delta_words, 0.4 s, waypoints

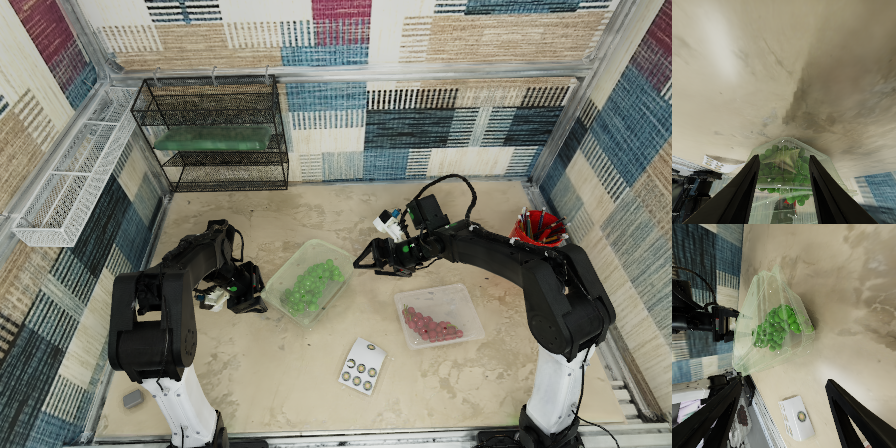R 67 762 483, -79 61 4, 60 75 27, 86. L -191 824 436, 40 92 6, -17 1 99, 51. Camera 878, -1 78 63, 100 2 0

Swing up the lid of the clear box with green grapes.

R right 13 up 12 away 10 tipnear 15 cw 23 tipleft 3 close 1 L tipaway 0 open 1
